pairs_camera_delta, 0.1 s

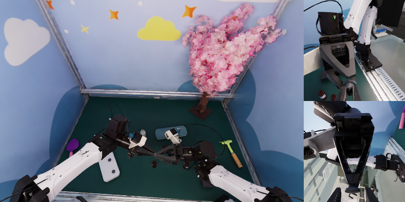R 28 226 581, -99 -2 -12, -11 59 80, 32. L 2 217 584, 93 34 -11, -34 73 -59, 10. Camera 860, 0 -68 -73

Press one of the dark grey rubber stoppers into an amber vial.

R: position x=+0 y=+0 z=-1 rotation rx=+0.1 ry=+0.0 rz=+0.0 grip=-1 | L: position x=+0 y=+0 z=+0 grip=-10
